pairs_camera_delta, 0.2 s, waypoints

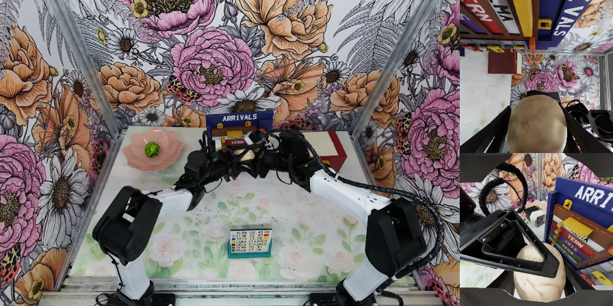R 50 16 844, -81 -10 58, 49 -65 57, 64. L 51 12 846, 86 -38 35, 2 -65 -76, 67. Camera 887, 2 -65 -76

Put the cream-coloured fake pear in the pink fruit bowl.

R: position x=+0 y=-1 z=-1 rotation rx=+0.6 ry=+0.0 rz=+0.1 grip=+28 | L: position x=+0 y=+0 z=+0 grip=-3
